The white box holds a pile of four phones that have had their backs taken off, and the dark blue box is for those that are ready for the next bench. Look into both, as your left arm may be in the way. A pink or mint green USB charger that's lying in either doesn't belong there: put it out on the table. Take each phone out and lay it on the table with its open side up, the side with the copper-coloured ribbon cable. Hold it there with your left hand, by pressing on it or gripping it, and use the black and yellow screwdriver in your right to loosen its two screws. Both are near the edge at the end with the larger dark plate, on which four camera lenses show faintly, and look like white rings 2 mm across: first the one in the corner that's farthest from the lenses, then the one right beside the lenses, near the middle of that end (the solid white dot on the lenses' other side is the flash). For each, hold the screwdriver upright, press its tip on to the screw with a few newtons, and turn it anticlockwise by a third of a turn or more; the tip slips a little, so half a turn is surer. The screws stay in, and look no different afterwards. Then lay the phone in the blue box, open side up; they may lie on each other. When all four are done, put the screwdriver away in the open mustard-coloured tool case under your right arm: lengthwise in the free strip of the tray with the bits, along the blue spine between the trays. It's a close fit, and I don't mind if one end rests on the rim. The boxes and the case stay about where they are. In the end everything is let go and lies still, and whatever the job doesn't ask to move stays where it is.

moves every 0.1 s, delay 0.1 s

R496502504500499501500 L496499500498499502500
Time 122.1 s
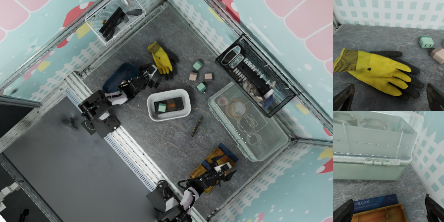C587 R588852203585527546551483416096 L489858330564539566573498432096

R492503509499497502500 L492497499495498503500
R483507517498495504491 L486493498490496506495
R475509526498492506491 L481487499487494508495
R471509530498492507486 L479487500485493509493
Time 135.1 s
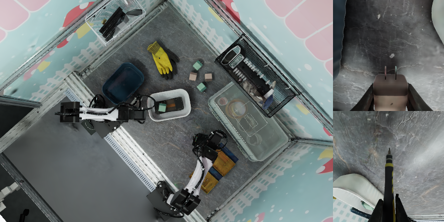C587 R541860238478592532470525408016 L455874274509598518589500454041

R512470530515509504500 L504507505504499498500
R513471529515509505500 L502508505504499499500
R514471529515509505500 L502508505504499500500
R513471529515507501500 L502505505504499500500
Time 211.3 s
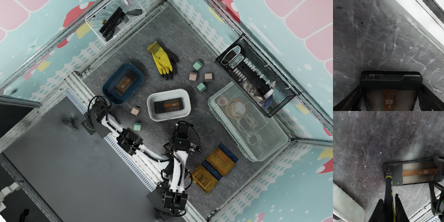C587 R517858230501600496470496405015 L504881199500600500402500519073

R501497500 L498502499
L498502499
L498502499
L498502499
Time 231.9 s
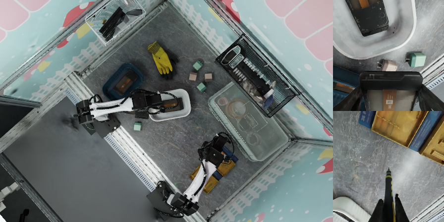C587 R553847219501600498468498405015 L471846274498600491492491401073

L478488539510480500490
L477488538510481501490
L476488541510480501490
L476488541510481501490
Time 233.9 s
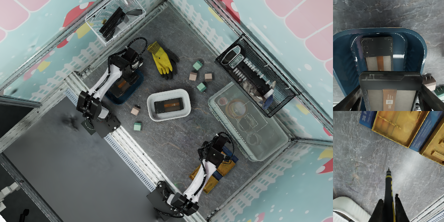C587 R553847219501600498469498405015 L451856319503600491574492433073

L490516517510496505490
L492511520511496504490
L491511518510496505490
L490510517509496506490
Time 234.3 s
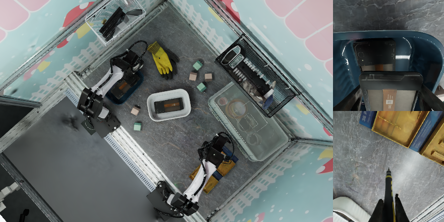C587 R553847219501600498469498405015 L450865318503600491574492433073

L490505517509496505490
L490502517509496505490
L489500516509497506490
L489500515508497506490
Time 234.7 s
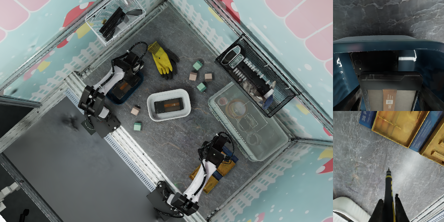C587 R553847219501600498469498405015 L450870319504600492574492434073

L489500514508497506490
L489500514508497506490
L489498514508497506490
L489495514508497506490
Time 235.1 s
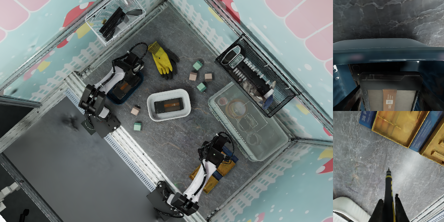C587 R553847219501600498469498405015 L450873319504600492574492434073

L489493514508497506490
L489491513507497506490
L488491513507497507490
L488491512507497507490
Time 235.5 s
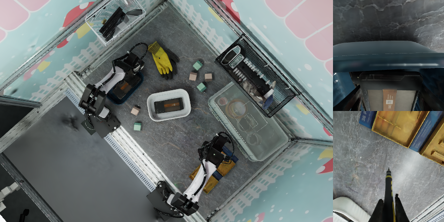C587 R553847219501600498469498405015 L451874319504600493574492434073

L489491512507497506490
L491491511506497505490
L493491509505498504490
L497492506504499502490
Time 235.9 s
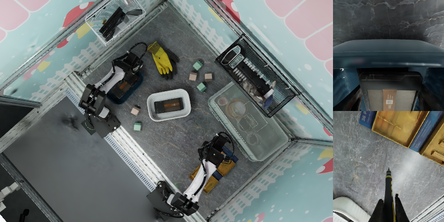C587 R553847219501600498469498405015 L448874321500600496576497435073

L499494503
L500497501
hold
hold
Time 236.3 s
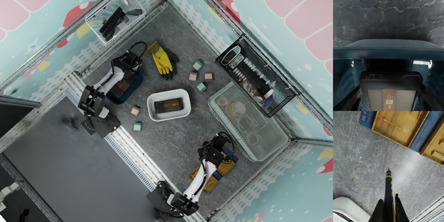C587 R553847219501600498469498405015 L448872322498600499577500436073

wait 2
L501505500
L501510500
L501514499
L501517499
L499518497
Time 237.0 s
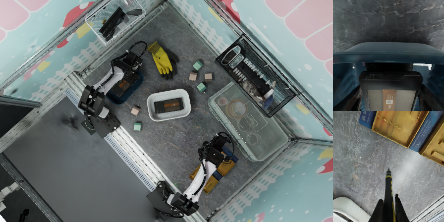C587 R553847219501600497469498405015 L448872323499600500577501436073

L499518496
L499516496498501501514
L499514495498501501510
L498512495497501501509
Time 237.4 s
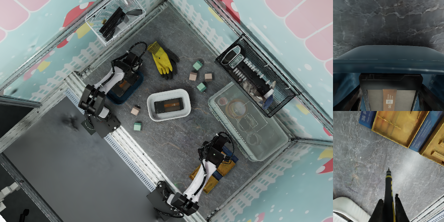C587 R553847219501600497469498405015 L448874323500600501577501436078

L498512495497500501500
L498512495497500501500
L498512494497501501500
L498502495
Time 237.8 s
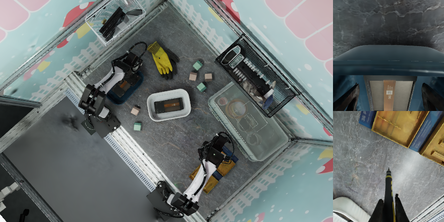C587 R553847219501600497469498405015 L448875323499600500577501436083

L499489497
L501472499
L501456501
L502445502
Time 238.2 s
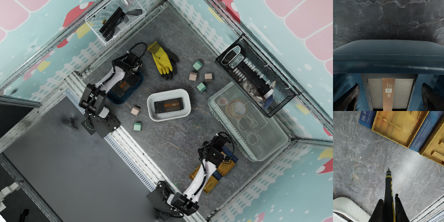C587 R553847219501600497469498405015 L447874322498600497577500436083

L500441499
L500449492
L502456488
L509469482498504501500
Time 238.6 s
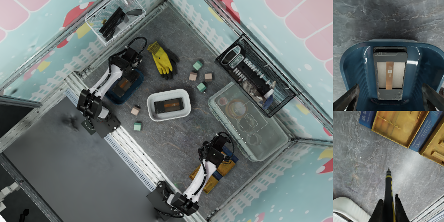C587 R553847219501600497469498405015 L449858324500600501577501436083

L517478479499507500500
L527485475500509499500
L533488475501509498500
L532488480502508497500
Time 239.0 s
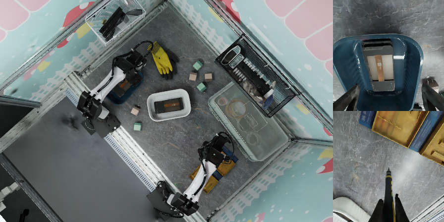C587 R553847219501600497469498405015 L455854318498600498570500429083

L533489481502507497505
L535491482502507497505
L540492479501509497500
L531495485501506498500
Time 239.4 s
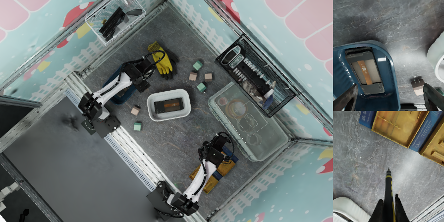C587 R553847219501600497469498405015 L466852311500600500562500421087

L531496485501506498500
L534495484501507497500
L542495480501509497500
L534495485501507497500
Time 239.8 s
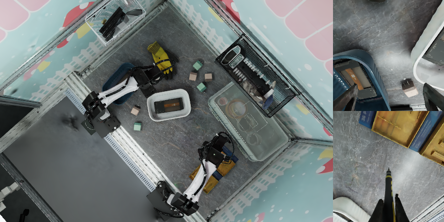C587 R553847219501600497469498405015 L476852304500600500553500415087

L533495485501507497505
L535495483501507497505
L541495479501509497500
L533496483501507497500
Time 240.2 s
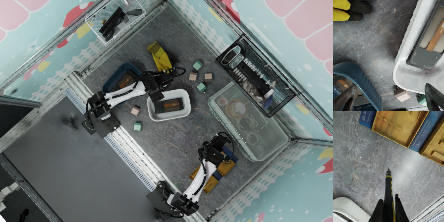C587 R553847219501600497469498405015 L487852298502600501545500410091

L532496484501507497500
L534495483501508497500
L542495478501510497500
L532496481500508498500
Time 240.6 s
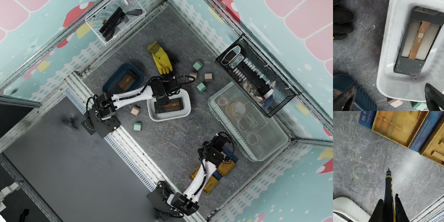C587 R553847219501600497469498405015 L497852292504600501535500406091

L529497482500508499500
L530497481500508499500
L528496483500508499500
L523502483500508499505
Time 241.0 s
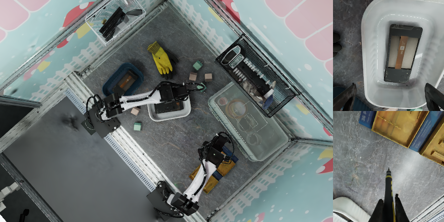C587 R553847219501600497469498405015 L508852286505600501527500404091

L517506488500507499505
L512513492500505499500
L511516494500504499500
L510517495500503498500
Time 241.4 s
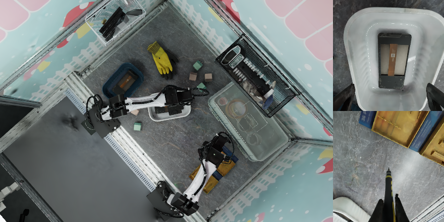C587 R553847219501600497469498405015 L512855283505600501522500402096

L507517496
L505516496
L505513497
L505512497
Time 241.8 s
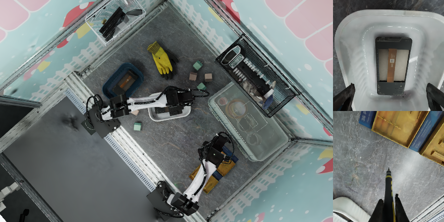C587 R553847219501600497469498405015 L513859283505600501522500402096

L505512497
L504513496
L503512496
L503509496
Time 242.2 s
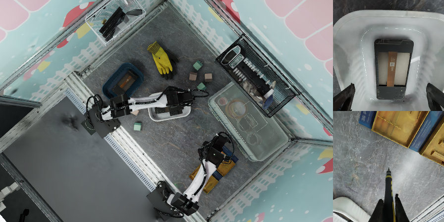C587 R553847219501600497469498405015 L513862283506600501522500402096

L503505497
L503504497
L502504497
L502504497
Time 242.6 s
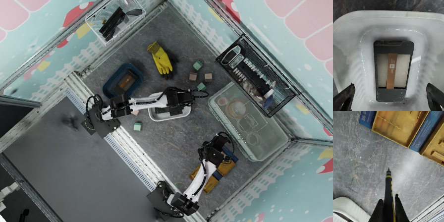C587 R553847219501600497469498405015 L514863283507600501521500402096

L501503497
L500502497
hold
hold
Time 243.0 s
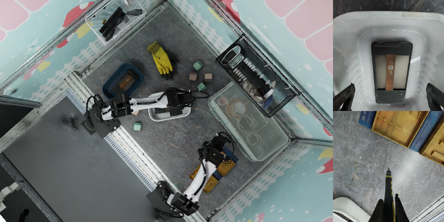C587 R553847219501600497469498405015 L514864282506600501520500402096

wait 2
L504504501500500502500
L509508501500500504500
L515514502499500506500
L517514502499500507500
